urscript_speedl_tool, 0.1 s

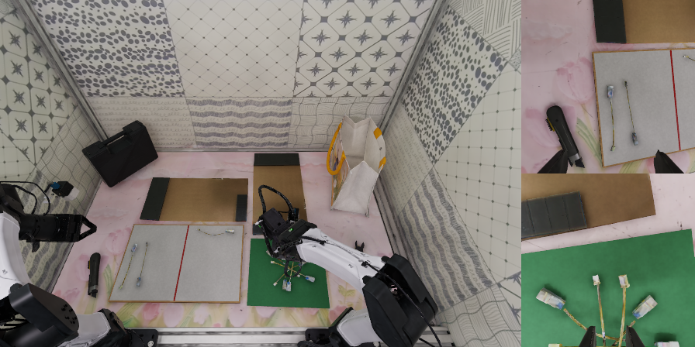R 94 810 357, 12 93 36, 98 -6 -18, 23. L -479 667 352, 25 87 42, 97 -22 -11, 63. Camera 896, 0 77 63, 100 0 0

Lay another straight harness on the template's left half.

speedl(in_tool([-0.009, 0.009, 0.018, -0.06, -0.02, 0.01]), a=5) # right
rq_move(194) # right
speedl(in_tool([0.000, 0.000, 0.000, 0.00, 0.00, 0.00]), a=5) # left
rq_move(87) # left
